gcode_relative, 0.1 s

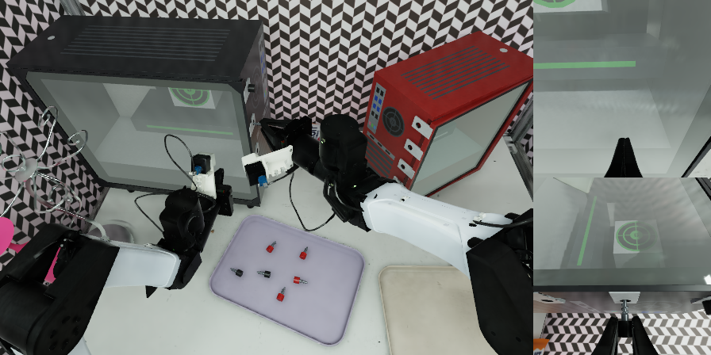R 485 57 278, 68 73 -3, 2 1 100, 13. L 470 169 151, 98 -16 -12, -16 -99 0, 0. Camera 2 -2 725, 62 9 -78, 5 -100 -8

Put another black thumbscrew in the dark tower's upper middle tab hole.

T1 G91 G1 X0.6 Y0.7 Z0.1 A0.0 B0.0 C0.0 S6.4
